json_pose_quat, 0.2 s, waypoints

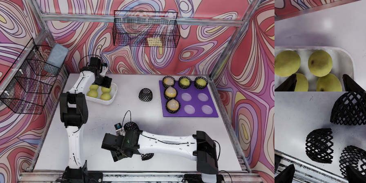R 123 95 123, 28 12 -95, 42 -91 1, 89. L 551 262 114, 46 -12 -88, -25 -97 0, 80. Camera -121 54 886, 62 -2 -78, 1 -100 3
{"right": {"position": [0.123, 0.095, 0.123], "rotation": [0.026, -0.965, -0.215, -0.151], "gripper": 0.089}, "left": {"position": [0.551, 0.262, 0.114], "rotation": [0.032, 0.961, -0.124, 0.246], "gripper": 0.080}}

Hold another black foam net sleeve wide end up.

{"right": {"position": [0.120, 0.095, 0.120], "rotation": [0.023, -0.965, -0.217, -0.147], "gripper": 0.088}, "left": {"position": [0.552, 0.262, 0.114], "rotation": [0.037, 0.960, -0.125, 0.247]}}
